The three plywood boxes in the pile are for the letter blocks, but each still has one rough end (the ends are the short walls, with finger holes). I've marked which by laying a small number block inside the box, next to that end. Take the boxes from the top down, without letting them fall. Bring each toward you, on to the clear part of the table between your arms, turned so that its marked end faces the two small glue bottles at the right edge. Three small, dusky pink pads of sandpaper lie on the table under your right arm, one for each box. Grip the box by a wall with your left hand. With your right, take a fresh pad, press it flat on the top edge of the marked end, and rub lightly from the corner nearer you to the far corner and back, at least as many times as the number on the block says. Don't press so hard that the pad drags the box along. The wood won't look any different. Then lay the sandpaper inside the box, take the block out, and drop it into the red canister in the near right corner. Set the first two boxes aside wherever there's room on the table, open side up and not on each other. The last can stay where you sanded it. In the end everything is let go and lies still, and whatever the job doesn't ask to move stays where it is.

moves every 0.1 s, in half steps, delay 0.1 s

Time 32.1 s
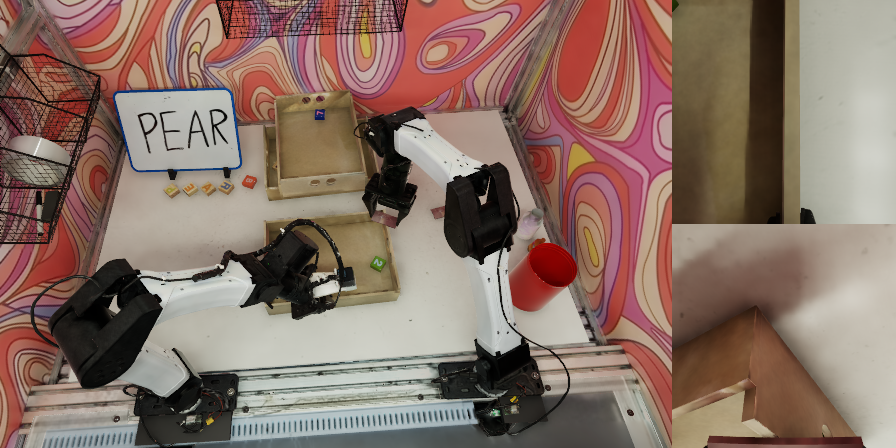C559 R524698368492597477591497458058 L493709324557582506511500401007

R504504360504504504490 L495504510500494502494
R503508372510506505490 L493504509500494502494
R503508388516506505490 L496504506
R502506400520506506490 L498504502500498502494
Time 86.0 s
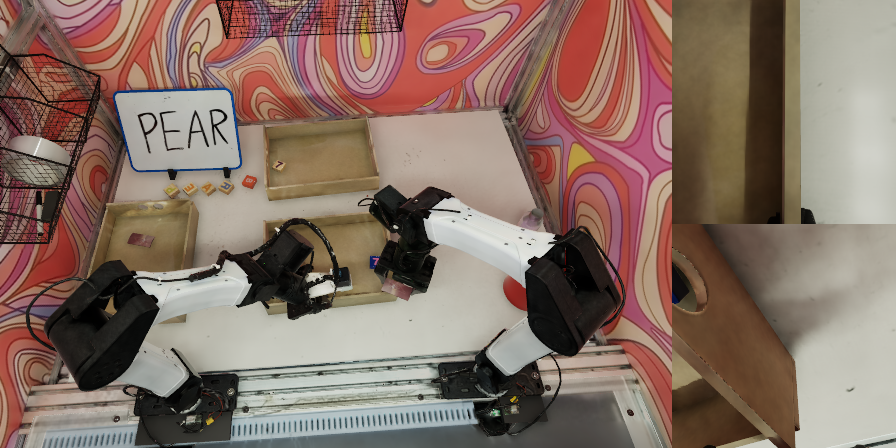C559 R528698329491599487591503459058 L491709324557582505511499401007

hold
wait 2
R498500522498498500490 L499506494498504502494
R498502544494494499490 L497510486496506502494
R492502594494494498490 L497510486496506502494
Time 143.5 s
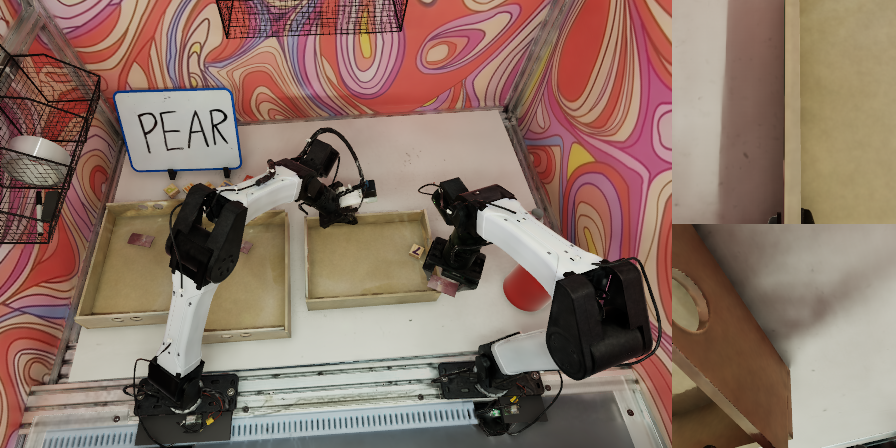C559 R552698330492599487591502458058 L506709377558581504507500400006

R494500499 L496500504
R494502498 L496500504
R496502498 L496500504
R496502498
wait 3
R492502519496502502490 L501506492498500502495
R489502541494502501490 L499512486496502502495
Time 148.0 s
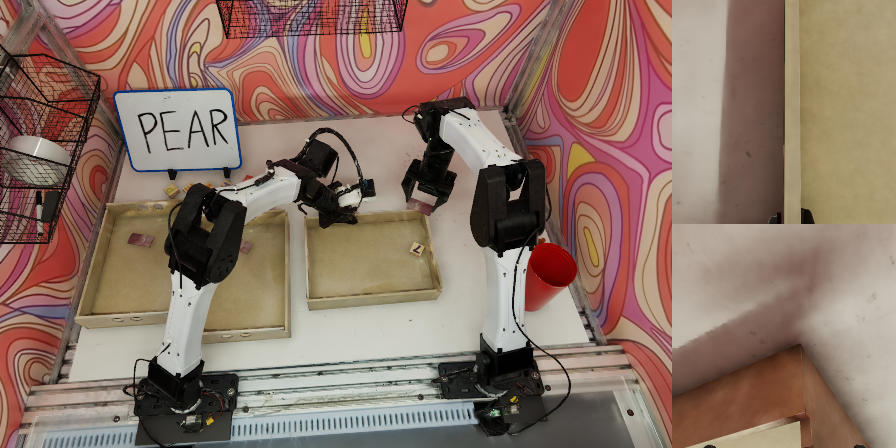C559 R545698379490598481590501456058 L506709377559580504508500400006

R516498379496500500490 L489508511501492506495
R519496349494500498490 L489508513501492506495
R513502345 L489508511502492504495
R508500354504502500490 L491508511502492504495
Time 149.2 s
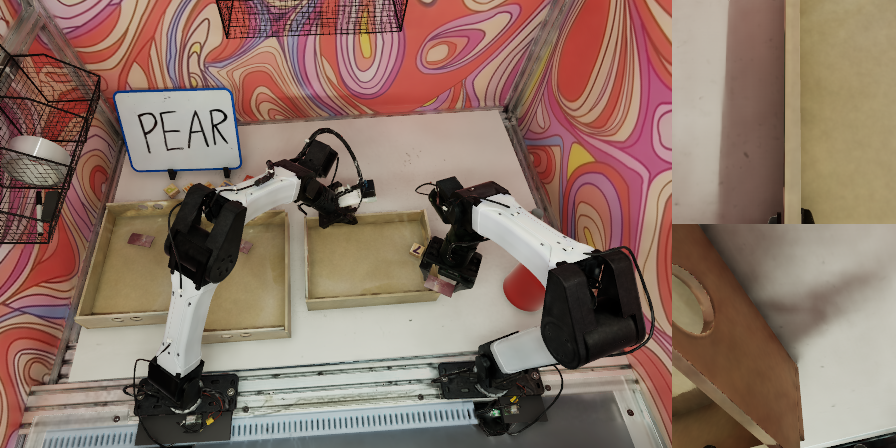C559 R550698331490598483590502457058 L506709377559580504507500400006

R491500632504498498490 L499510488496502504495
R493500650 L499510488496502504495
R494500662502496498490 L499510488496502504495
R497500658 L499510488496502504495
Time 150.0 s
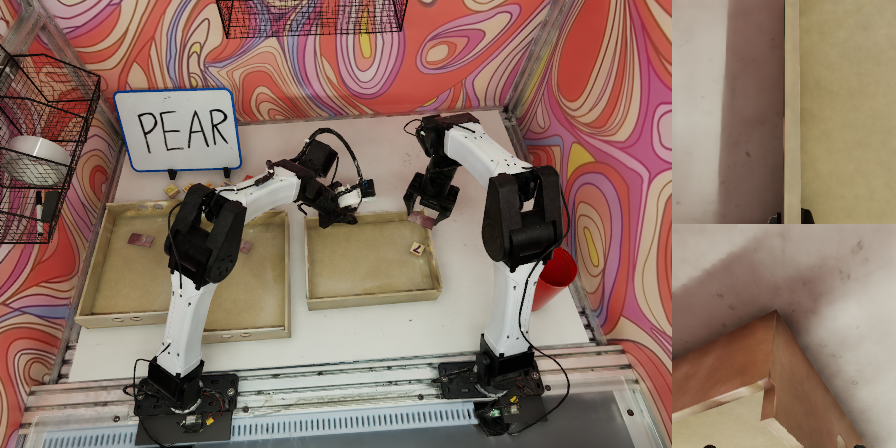C559 R545699374489598484590503456058 L506709377559580504508500400006

R510490519488498497490 L492508505499494506495
R513488489488498497490 L491508509499494506495
R517494443488498497490 L491508511501492506495
R515498417492500497490 L489508513501492506495
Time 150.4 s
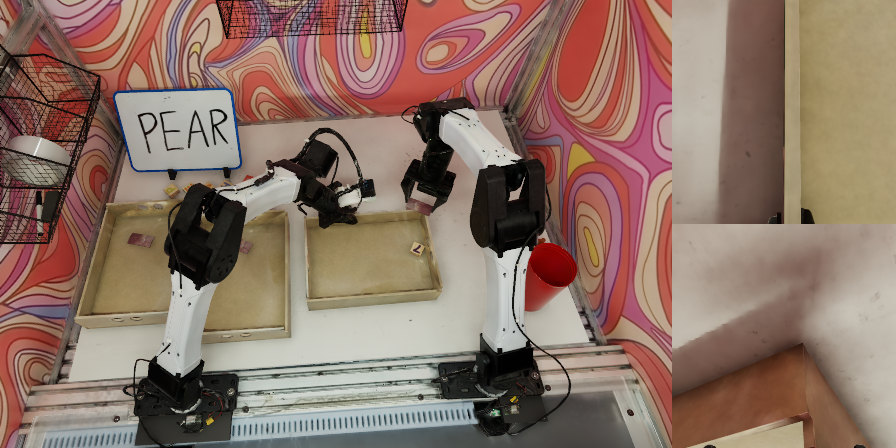C559 R545698379489598481590501456058 L506709377559580504508500400006

R516498379 L489508513501492506495
R519498349 L489506513501492506495
R515502345 L489508513501492506495
R510500358504502500490 L491506511501492506495
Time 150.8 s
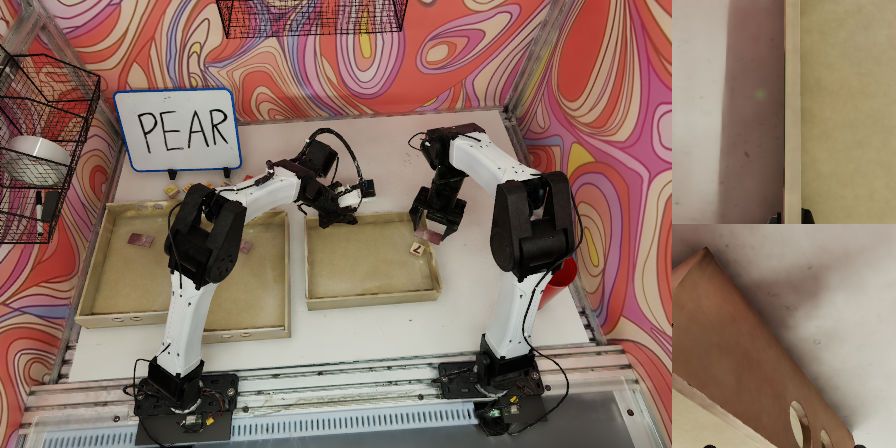C559 R548699358491597477590498456058 L506709377559580504507500400006

R509502370508502501490 L491508509500492504495
R508504384512502499490 L491508507500494504495
R507500416514502499490 L496504506500496504495
R507496440512502499490 L500500502500498502495
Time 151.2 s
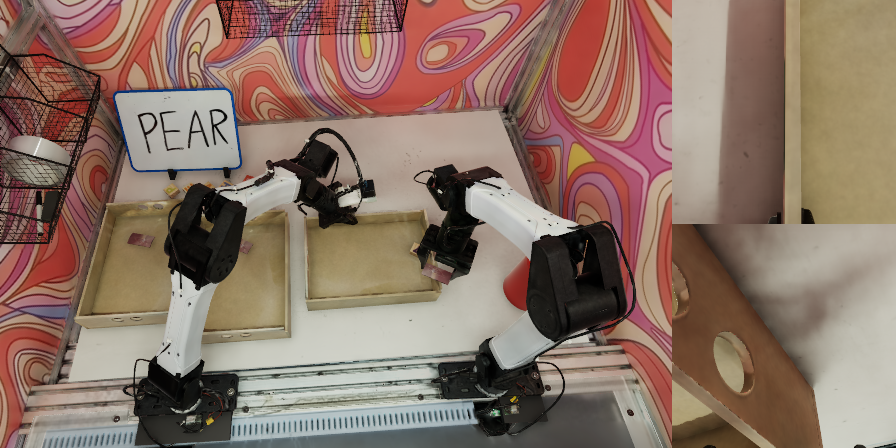C559 R550699335490598481590501456058 L506709377559580504507500400006

R504496474510502499490 L498500504
R503496492510500499490 L498500504
R502498500506500499490 L498500504
R504500502 L498500504
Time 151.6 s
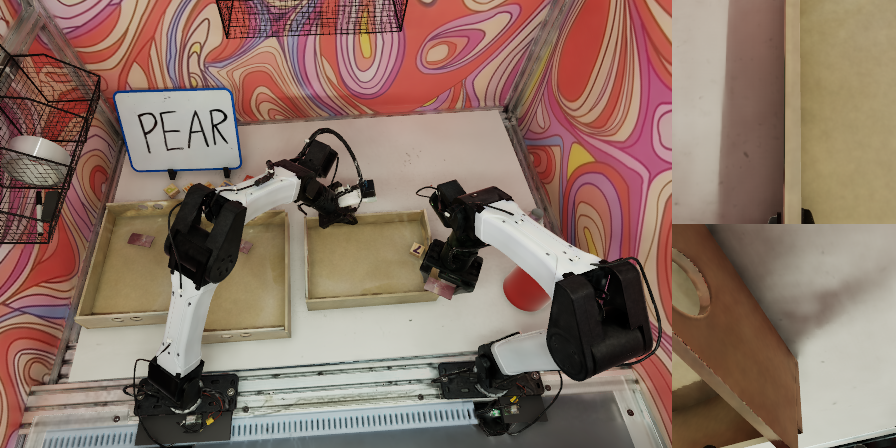C559 R550698329489598486590504456058 L506709377559580504507500400006

R504500502 L498500504
R504500502 L498500504
R504500502 L498500504
R504500502 L498500504
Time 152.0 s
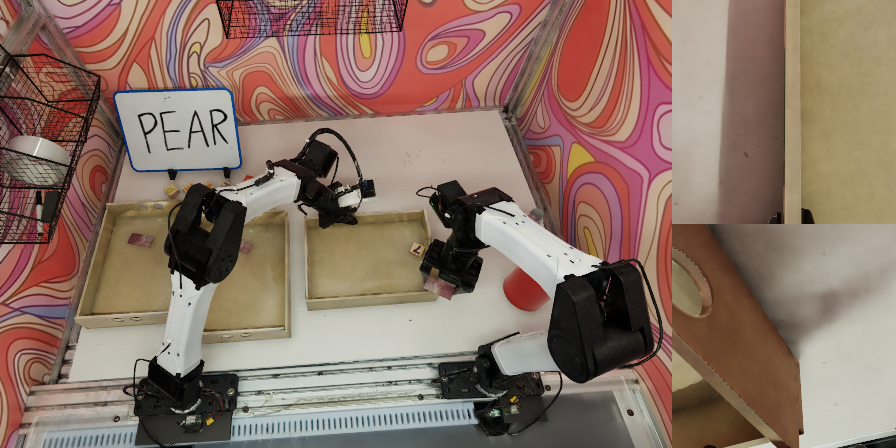C559 R550698329489599487590504456058 L506709377559580504507500400006

R504500502 L498500504
L498500504
L498502504
L498500504
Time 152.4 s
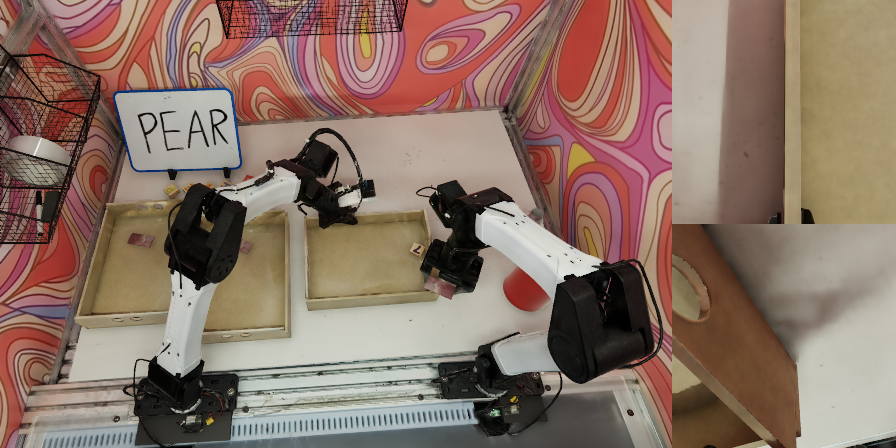C559 R550698329490599487590503456058 L506709377559580504507500400006

L498500504
L498500504
L498502504
R500500498 L498502502
R502498496 L500500502500500500495
R502488496498498500490 L500500500500500500509
R504476496496496500490 L500500498
R501460508496482498490 L500494498
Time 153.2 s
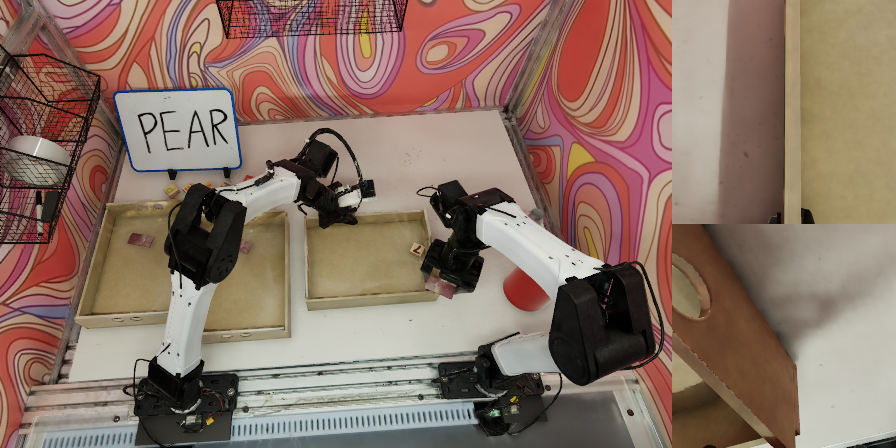C559 R550698329490599488590503456058 L506709377559580504507500400006

R498446524498468500490 L500488496498500500500
R488456547500436500490 L500466496498500496522
R483476557496408498490 L502446494497500490522
R477490562496390496490 L508408503504504480524
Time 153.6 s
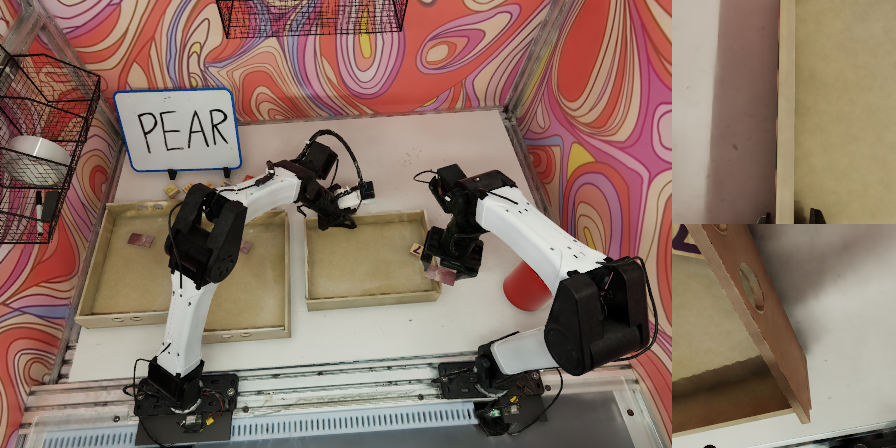C559 R549691335492599488596505472058 L505711374557582500509494401021

R472494566496380496490 L518364520515506467512
R467498563498378496490 L506342523521506464507
R459504561498378496490 L492320527529508462500
R448516550498378496490 L459316529533508465500
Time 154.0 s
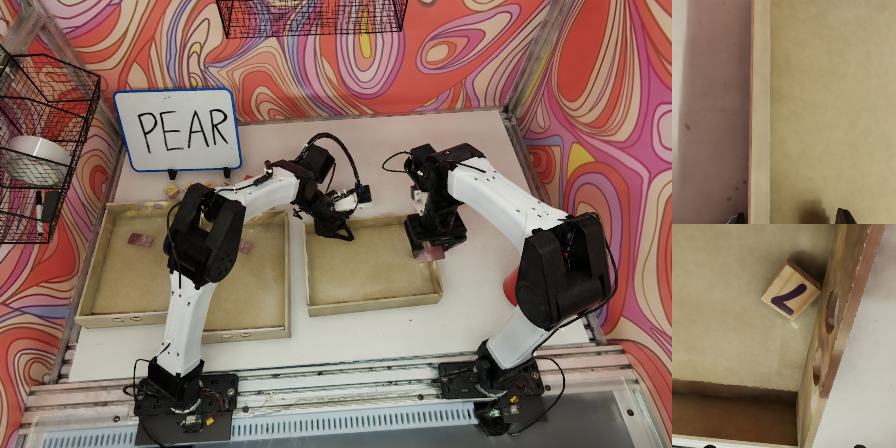C559 R543690346501599487596502527058 L503709370558581492509483402039

R440522545498380496490 L432328526537510469500
R436528541500386498490 L412348523536510473500
R432532544502394500490 L404362520536510477500
R442542541504418502490 L418372521538510479500
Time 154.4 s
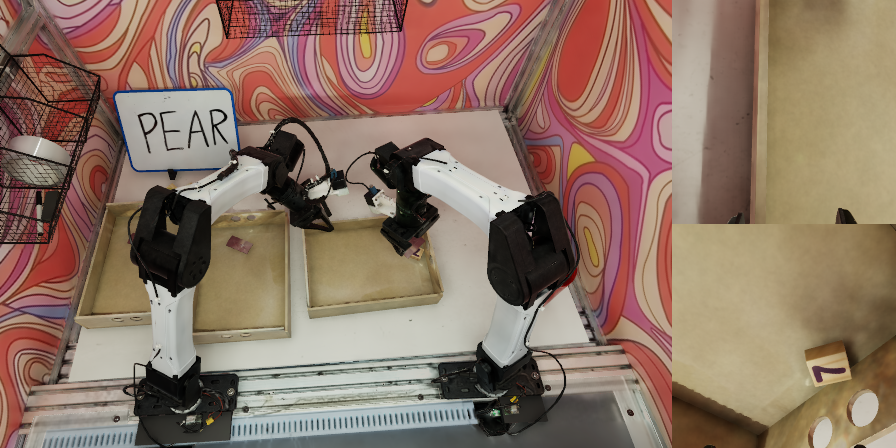C559 R534693352510599491566501575058 L489697369563577492511481402039

R451550536504440502490 L432376524542510479500
R468560525502464502490 L460386527544510482500
R480570518502482502490 L479396530544510482500
R491576507498490500490 L497404534544510484500
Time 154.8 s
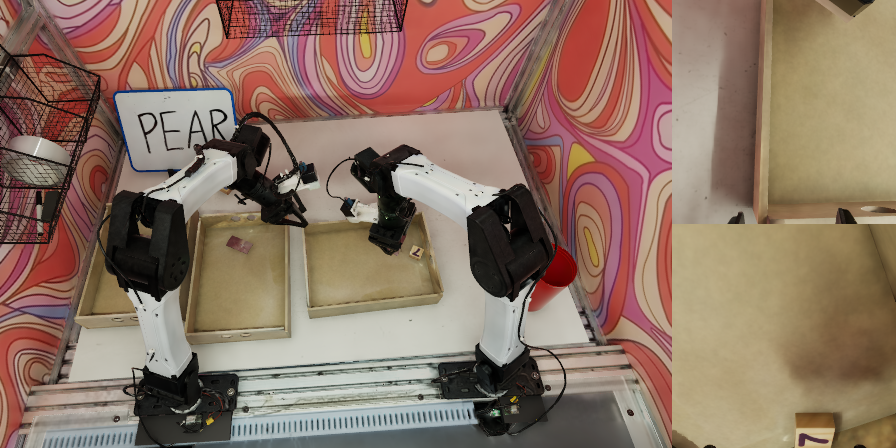C559 R527700356511599496542499591058 L477691368564576493512481403039

R498576500496494498490 L505410537542508483500
R498558498494496498509 L507410539544508484500
R499540494494496498500 L509410541544506484500
R503516490492498497516 L509410541544506484500
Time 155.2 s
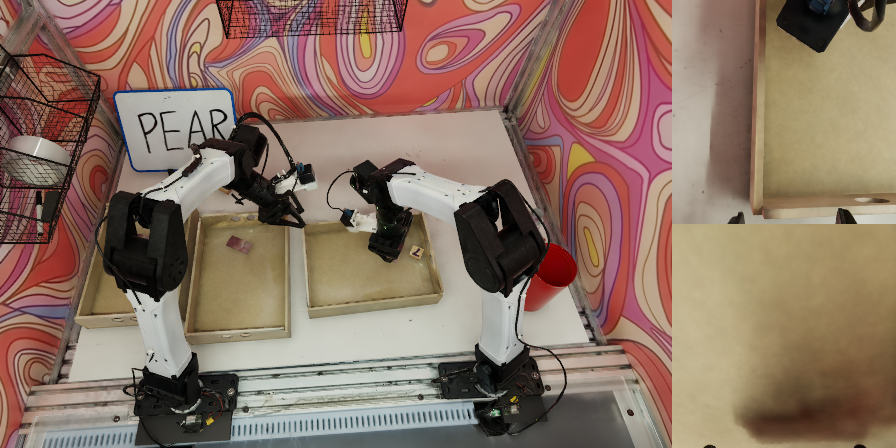C559 R528708356512599496540499591058 L476691367564576492511481402039

R507500485490496495515 L509410541544506484500
R522472482487496487509 L509416539540506483500
R532442479486494479500 L507430535533504487500
R547420490487492467500 L506454527523502492500
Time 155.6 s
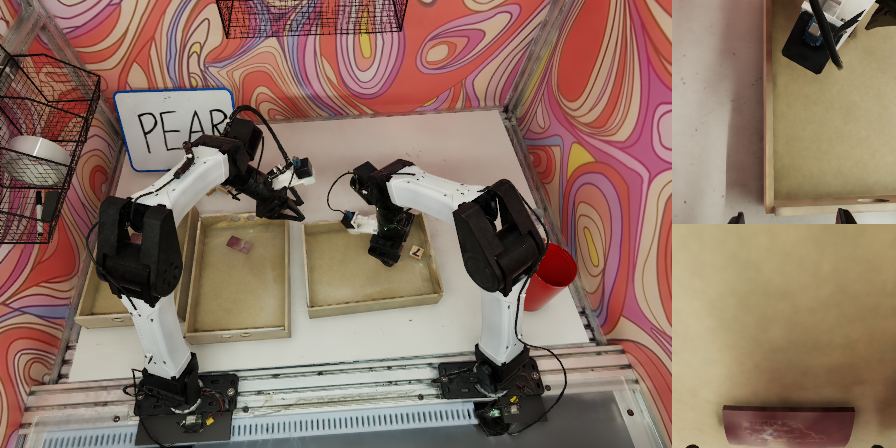C559 R529707355515599494540500592073 L477684370568573498508491401039

R558414497488488457500 L505480514512502497500
R564438497489488459485 L501498506
R567468496487490465485 L500504502
R559500489486494475481 L500504502
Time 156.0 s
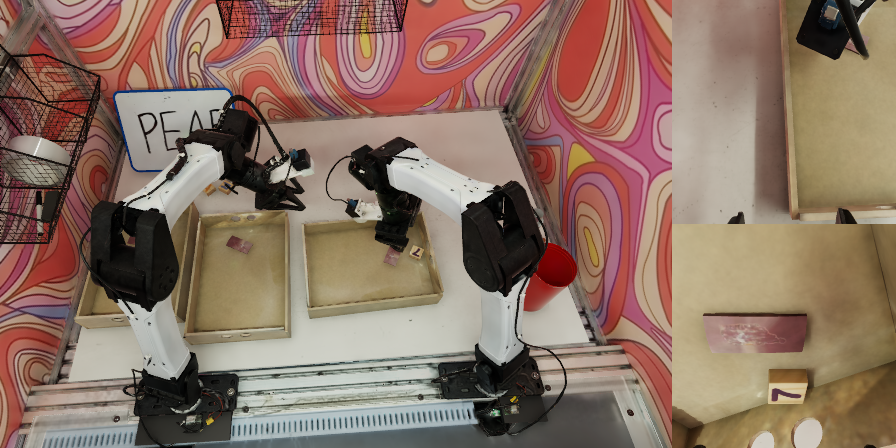C559 R534695357529596496536493593062 L477679372570571504506499400039

R547514490487498485489 L500504500
R533516491489500491494 L500506500
R521514492491498493500 L500506498
R508508497494498498500 L500506498
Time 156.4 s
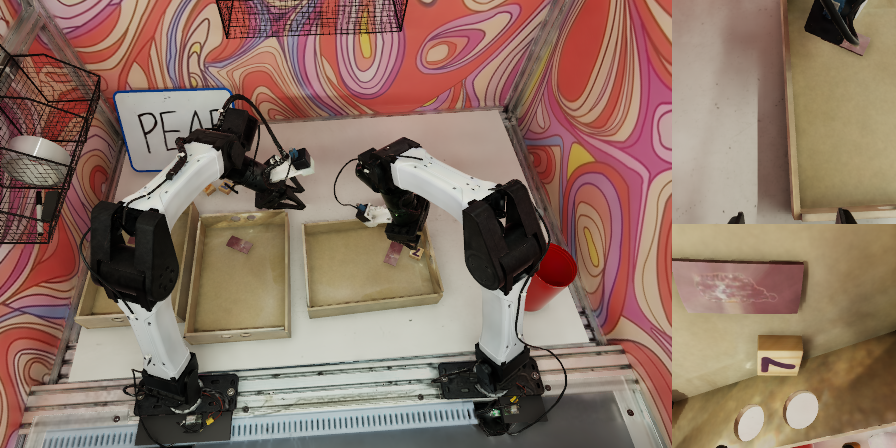C559 R540695356535593493535494593048 L477679372570571504506499400039

R506506497494498498500 L500506498
R506506495494498498500 L500506498
R506506495494498498500 L500506500
R506506495494498498500 L498506500
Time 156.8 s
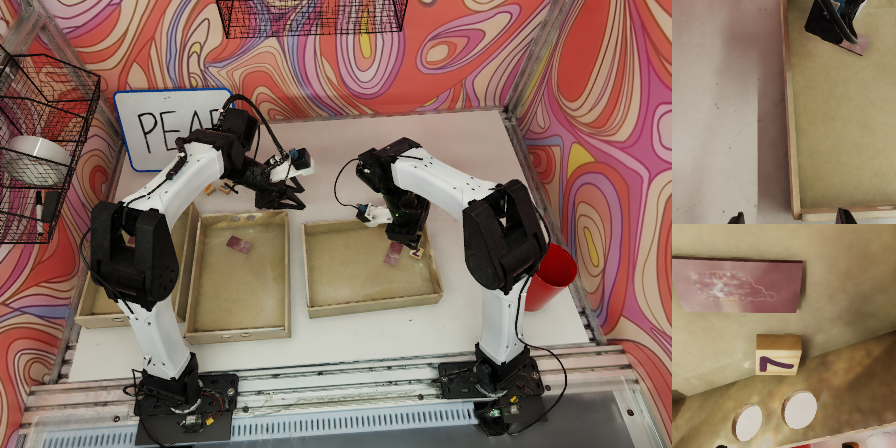C559 R541695356536593493534494594048 L477679372570571504506499400039

R504506496 L498506500
R504504496 L498506498
R502504496 L500506498
R502504496 L500506500
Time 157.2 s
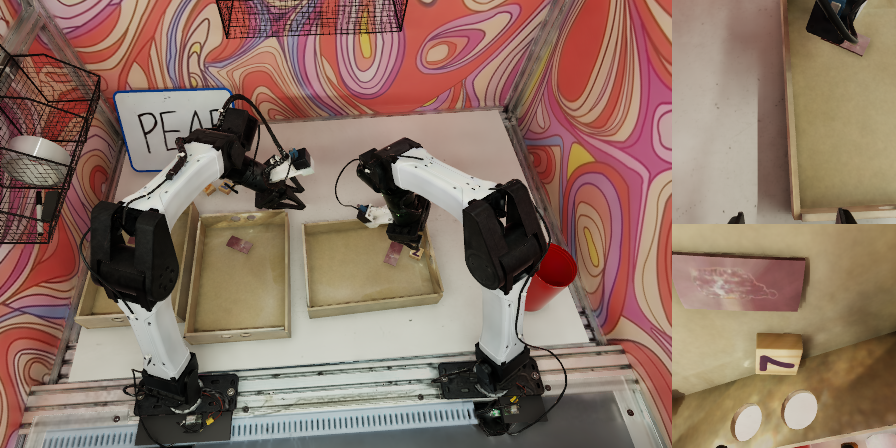C559 R541695356536593492534495594048 L477679372570571504506499400039

R502504496 L498506500
L498506500
hold
hold
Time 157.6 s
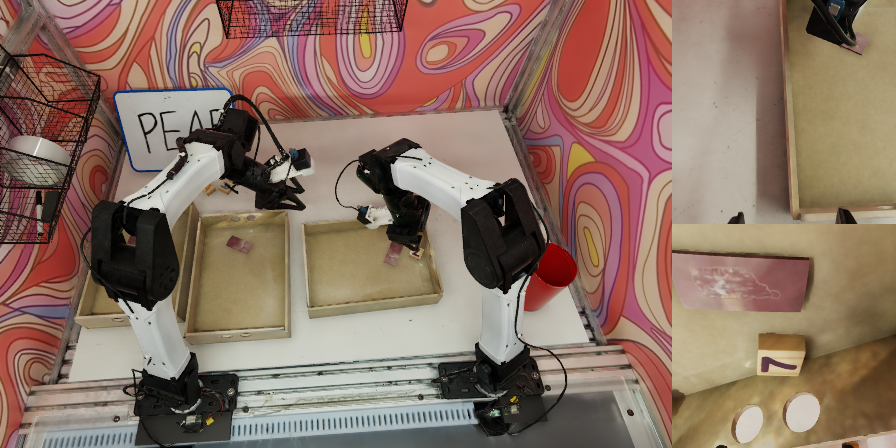C559 R541696356537593491534496594048 L477679372570571504506499400039

hold
R496514504500498504500
R491528507499496508500
R491548509497494510500
R487562513497494512500
R485564513499496510500
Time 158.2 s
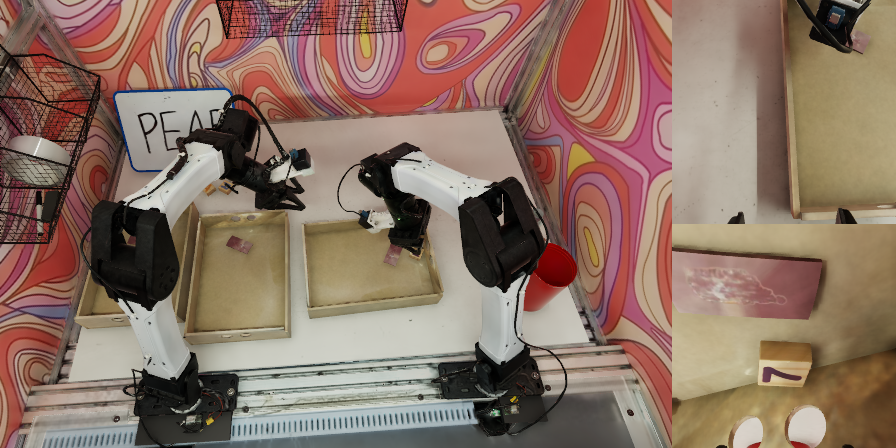C559 R543700355537592489532498595048 L477679372570572504507499400039

R485560513503498510500
R485550511503498510500
R485540509503500508500
R485526509503500508500
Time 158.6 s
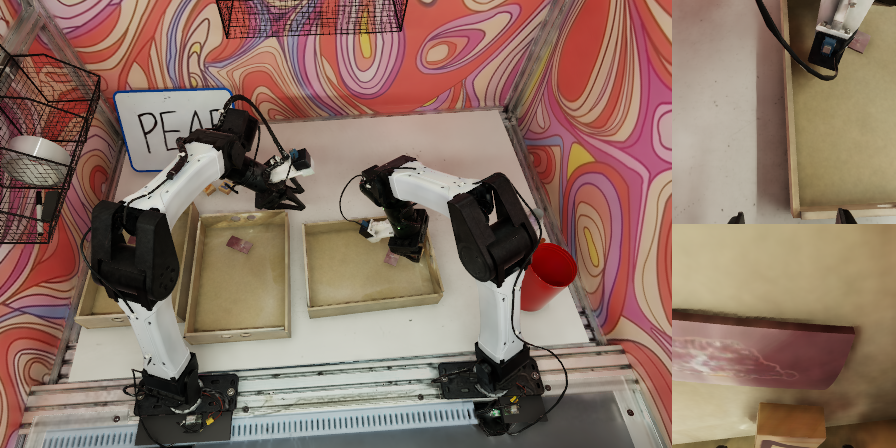C559 R543709355537592488530501595048 L477679372570572504507499400039

R488516505503500506500
R490508505503500506500
R490504505503500506500
R490502505501500506481
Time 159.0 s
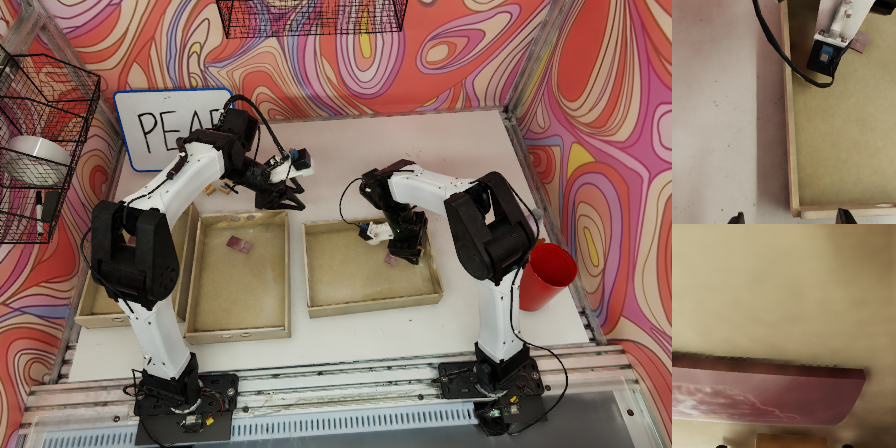C559 R543711355537592488530501595048 L477679372570572504507499400039

R490502505501502506481
R490502505501502506490
R490502505503502506500
R490502505503502506500
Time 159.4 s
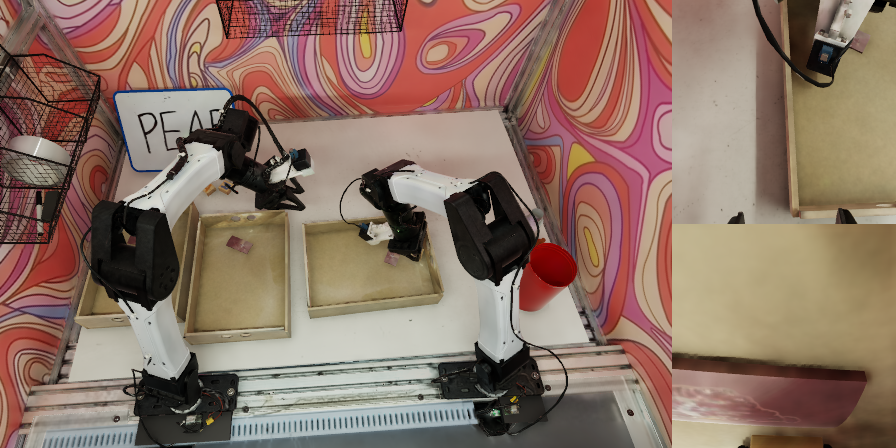C559 R543711355536592488530501595030 L477679372570572504507498400039

R490502505503502506500
R490500503502500504471
R492500501500500504471
R494480498500500502472
R499462494498500502472
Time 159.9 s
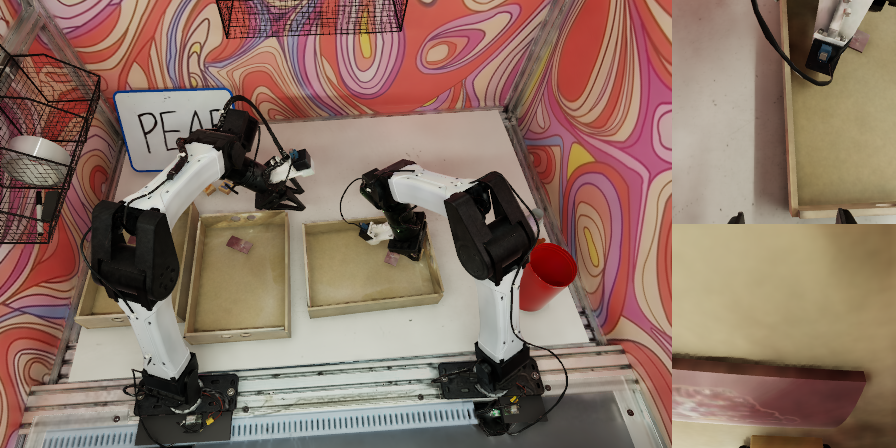C559 R543711355536592487530501595028 L477680372570572503507498400039

R499430494500500502472
R503400492
R502384496504500500490
R506382495506500501490
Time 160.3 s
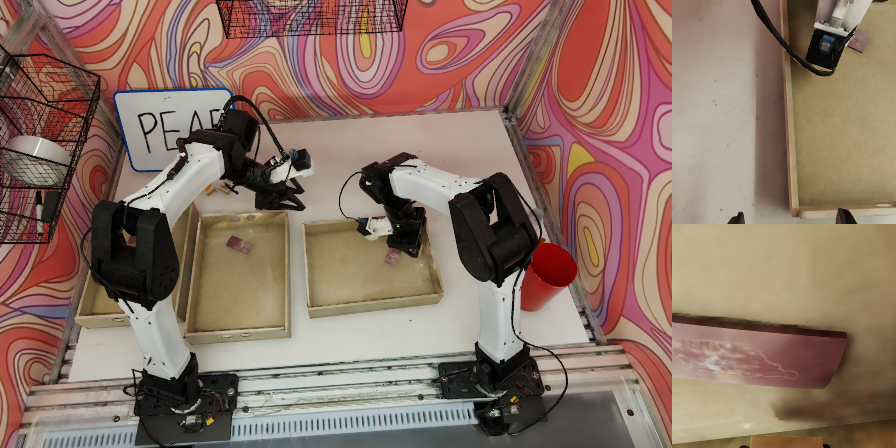C559 R541705355533593487531502595028 L477680372570572504507498400039

R506408495504500498490
R509430493504498498490
R509454491
R511464491
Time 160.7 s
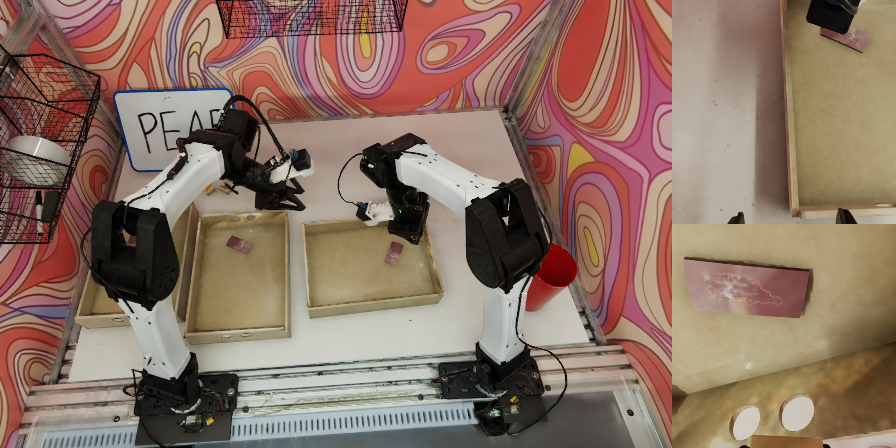C559 R540695357531595491531499595028 L477680372570572504507498400039

R509468493
R508470495
R508470497
R508470497
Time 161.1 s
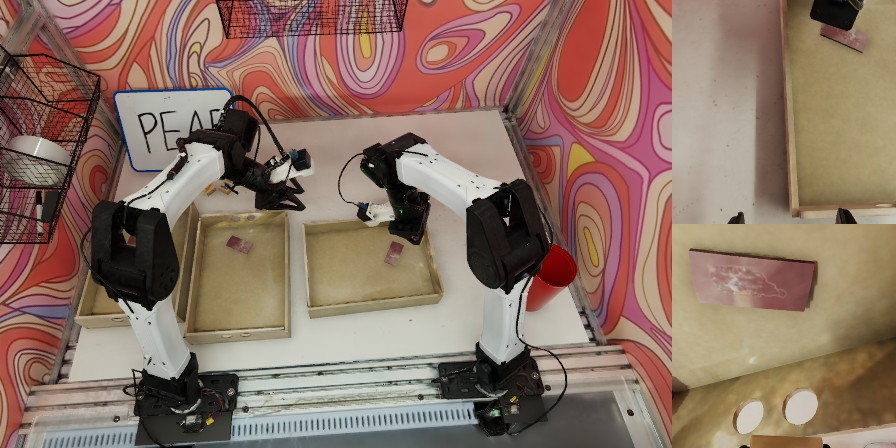C559 R541694356532594490531500595028 L477680372570572504507498400039

R506474499
R504482498
R504494498
R504500500
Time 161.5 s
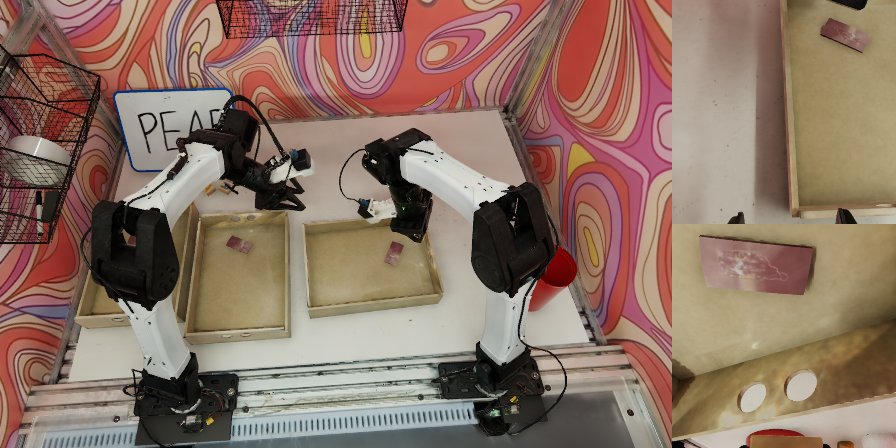C559 R541690356531595491531499595028 L477680372570572504507498400039

R504502502
R502502502
R502504502
hold
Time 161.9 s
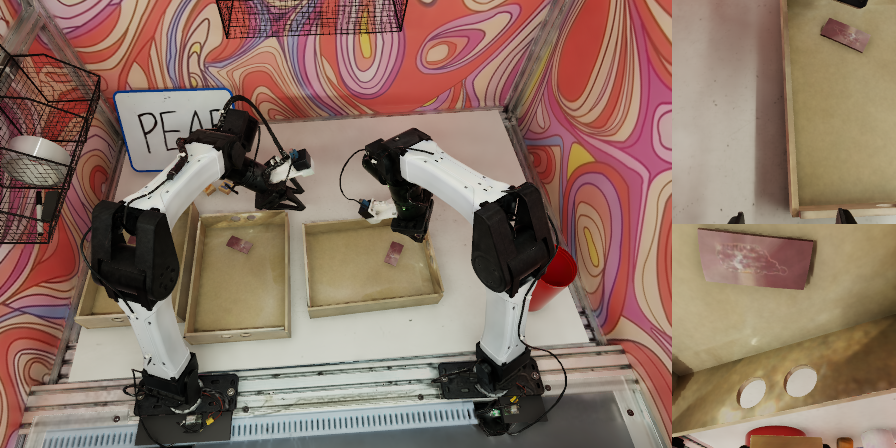C559 R542690356532594491531499595028 L477680372570572504507498400039

hold
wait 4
R515490493501502508490
R529478486502502518490
R563450471509506533490
